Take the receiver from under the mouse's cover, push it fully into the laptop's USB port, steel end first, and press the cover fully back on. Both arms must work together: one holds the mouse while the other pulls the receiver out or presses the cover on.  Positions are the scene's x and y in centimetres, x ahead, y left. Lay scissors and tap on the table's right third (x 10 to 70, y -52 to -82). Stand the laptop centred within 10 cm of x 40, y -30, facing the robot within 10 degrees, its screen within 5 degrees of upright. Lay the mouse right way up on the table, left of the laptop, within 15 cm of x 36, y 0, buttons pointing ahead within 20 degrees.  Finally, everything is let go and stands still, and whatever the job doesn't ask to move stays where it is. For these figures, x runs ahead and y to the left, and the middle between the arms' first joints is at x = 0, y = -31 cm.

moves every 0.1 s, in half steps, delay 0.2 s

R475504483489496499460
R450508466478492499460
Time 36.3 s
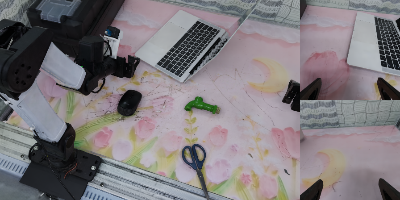C557 R610655359524538589596506471092 L475664397546549574588485455092

R439506457475490500477
R432510449470488498500
R433526440461488498500
R439536438460490499500
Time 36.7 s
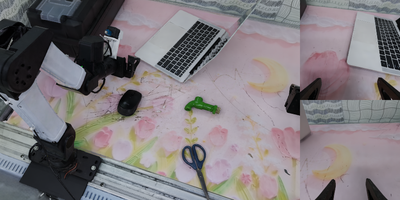C557 R602652356520544588597504476050 L475664397546549574588485455092

R438538435458490500500
R436540431457490498500
R441532438460492499500
R441524440461494498500
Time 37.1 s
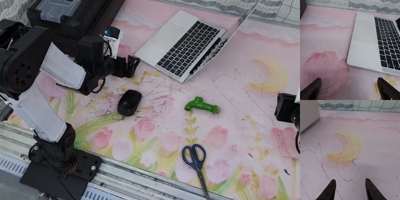C557 R590656347513558580599500484050 L475664397546549574588485455092

R442518442461494498500
R446508447468496498500
R447506444468496498500
R447506442466498499500
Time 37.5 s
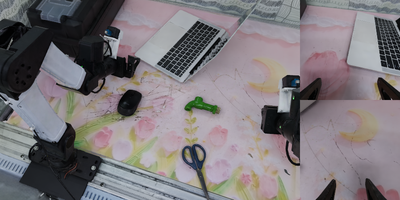C557 R578659339507572569600497493050 L475664397546549574588485455092

R448504446468498498500
R448504446468498498500
R447506442465498497500
R452510445467498496500
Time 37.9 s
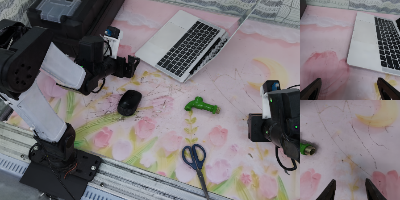C557 R568660331503582558600496500050 L475664397546549574588485455092

R449508443467498496500
R448508440465498497500
R450504445467498496500
R449504443467498496500
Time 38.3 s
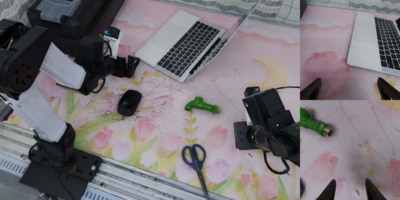C557 R557662323501590543600496508050 L475664397546549574588485455092

R444506441465498497500
R447506442468496498500
R444504441466496499500
R446504440466496499500
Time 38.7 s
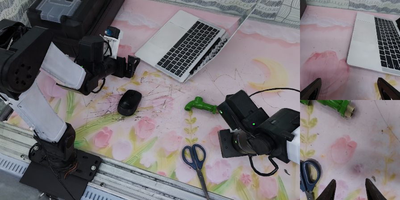C557 R547663316500596529599495514050 L475664397546549574588485455092

R445502443466496499500
R464502455474500498500
R472500461478500497500
R477498463480500498500
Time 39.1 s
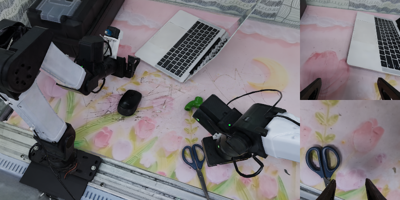C557 R538664310499599516598498519050 L475664397546549574588485455092

R473498465480498498500
R479498469482498498500
R482498472484498497500
R485498475486498496500
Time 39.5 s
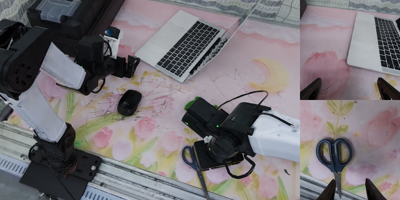C557 R533665306499600509598499521050 L475664397546549574588485455092

R488496477486500496500
R488496477486500496500
R488496477489500498500
R491496480489498498500
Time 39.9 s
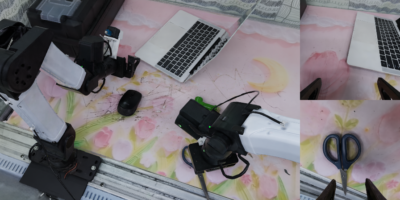C557 R531665304499600504598500522050 L475664397546549574588485455092

R496496482490500497500
R500496487492500496500
R502494489494500496500
R502494489494500496500
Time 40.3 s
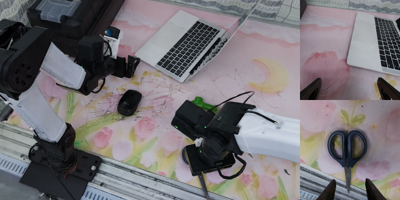C557 R529665303498600502597501522050 L475664397546549574588485455092

R503494490494500496500
R503496490
R504498492
R502500495
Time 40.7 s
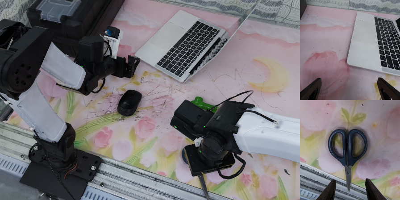C557 R529665302499600501597500523050 L475664397546549574588485455092

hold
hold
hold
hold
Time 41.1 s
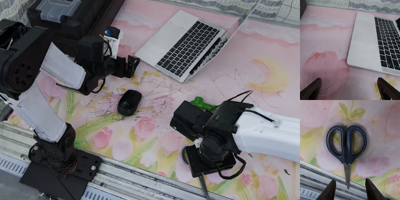C557 R530665301501600499597499522050 L475664397546549574588485455092

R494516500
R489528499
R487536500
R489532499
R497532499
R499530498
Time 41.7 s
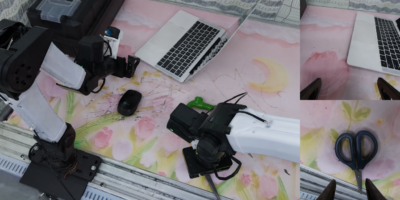C557 R528668302501600499597499523050 L475664397546549574588485455092

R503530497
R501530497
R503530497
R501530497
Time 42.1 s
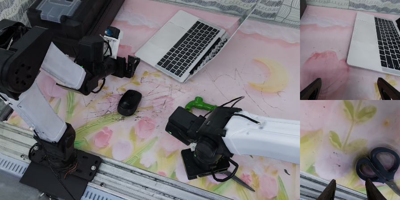C557 R528671301501600499597499522050 L475664397546549574588485455092

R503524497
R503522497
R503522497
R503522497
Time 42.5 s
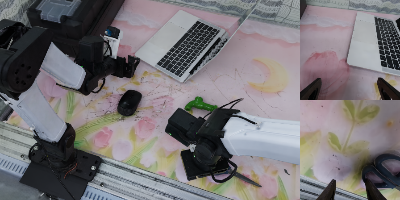C557 R528672302501600499597499522050 L475664397546549574588485455092

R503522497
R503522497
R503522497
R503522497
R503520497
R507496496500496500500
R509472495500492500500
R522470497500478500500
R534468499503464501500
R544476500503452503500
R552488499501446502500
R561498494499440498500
